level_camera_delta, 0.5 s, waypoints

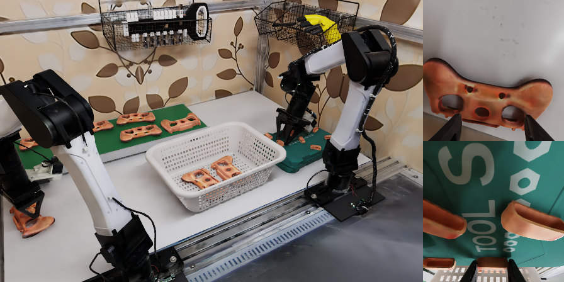R 233 561 925, -33 92 -20, 51 0 -86, 30. L -477 588 634, 0 100 8, 79 5 -62, 61. Camera 634, 0 52 85, 100 1 0

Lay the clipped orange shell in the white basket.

R500500500500500500470 L499475505525453522501
